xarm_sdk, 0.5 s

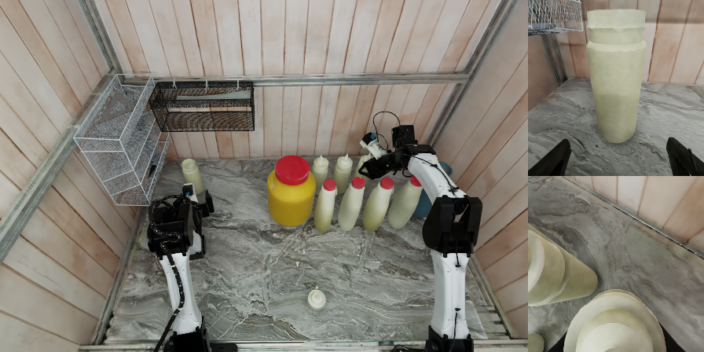R 592 -226 121, 49 40 -78, 61 -80 -2, 57. L 515 409 52, 98 18 -10, 18 -98 0, 89. Camera -139 101 911, 66 4 -75, 3 -100 -3
right.set_servo_cartesian([592.5, -226.5, 120.7, -178.4, -39.1, 36.3])
right.set_gripper_position(518)
left.set_servo_cartesian([515.1, 408.6, 51.8, 179.0, -84.1, 11.7])
left.set_gripper_position(814)

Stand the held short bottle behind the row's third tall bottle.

right.set_servo_cartesian([589.6, -229.6, 117.5, -178.5, -38.1, 35.8])
right.set_gripper_position(673)
left.set_servo_cartesian([515.1, 408.6, 51.9, 179.0, -84.1, 11.7])
left.set_gripper_position(816)
